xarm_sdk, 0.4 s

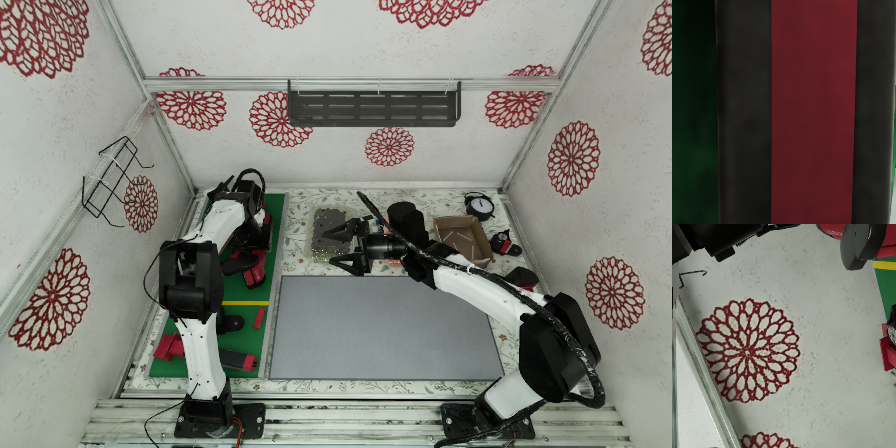R 305 49 268, 15 96 -25, -33 -19 -92, 70. L 435 267 80, 15 -5 -99, 0 -100 5, 48. Camera -133 32 892, 63 1 -77, 0 -100 -1
right.set_servo_cartesian([305.3, 48.6, 267.9, -105.1, 16.8, -13.2])
right.set_gripper_position(642)
left.set_servo_cartesian([435.4, 267.0, 80.0, 176.8, -8.9, 0.3])
left.set_gripper_position(436)

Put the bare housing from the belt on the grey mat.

right.set_servo_cartesian([305.4, 48.6, 267.8, -105.1, 16.8, -13.2])
right.set_gripper_position(638)
left.set_servo_cartesian([423.9, 270.1, 147.2, 176.8, -9.7, -0.2])
left.set_gripper_position(543)
